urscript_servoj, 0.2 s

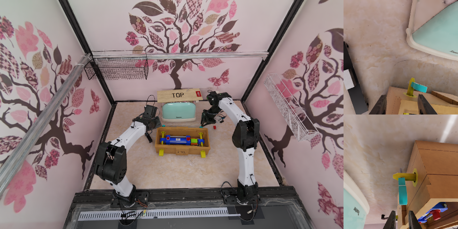R joints 13 128 120 -81 -23 100, 412 -144 121, -8 39 -92, -100 -7 5, 17. L joints -19 95 71 -30 -3 -34, 412 174 140, 57 -14 -81, 18 -94 28, 37. Camera -128 71 888, 64 -1 -77, -2 -100 -1
servoj([0.2281, 2.2403, 2.0960, -1.4180, -0.4063, 1.7368]) # right
rq_move(209) # right
servoj([-0.3249, 1.6645, 1.2375, -0.5223, -0.0554, -0.5891]) # left
rq_move(152) # left

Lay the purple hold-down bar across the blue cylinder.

servoj([0.2292, 2.2499, 2.1001, -1.4178, -0.4062, 1.7434]) # right
rq_move(211) # right
servoj([-0.2386, 1.6198, 1.1781, -0.5068, -0.0766, -0.5336]) # left
rq_move(150) # left
